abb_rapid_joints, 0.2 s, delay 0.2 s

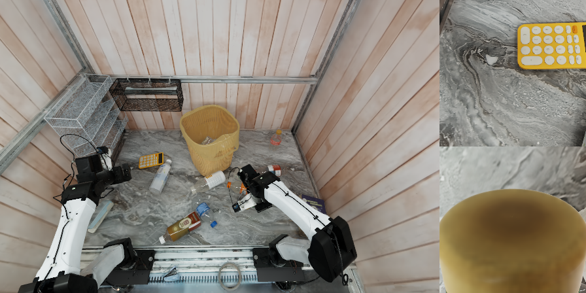R joints 30 71 52 -66 17 -82, 203 -243 110, 20 -20 -96, 92 37 12, 59. L joints 12 56 53 -40 0 0, 292 366 225, 72 14 -68, 20 -98 1, 94. Camera -125 -57 882, 64 -2 -77, -2 -100 1
T_ROB_R: MoveAbsJ [29.8,71.4,52.1,-65.7,16.6,-82.0], vmax, fine, tool0;
T_ROB_R: g_MoveTo 59.3;
T_ROB_L: MoveAbsJ [11.6,56.0,53.4,-40.3,0.3,-0.1], vmax, fine, tool0;
T_ROB_L: g_MoveTo 94.3;

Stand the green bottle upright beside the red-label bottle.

T_ROB_R: MoveAbsJ [29.8,70.5,53.6,-67.0,16.2,-81.9], vmax, fine, tool0;
T_ROB_R: g_MoveTo 54.2;
T_ROB_L: g_MoveTo 94.4;
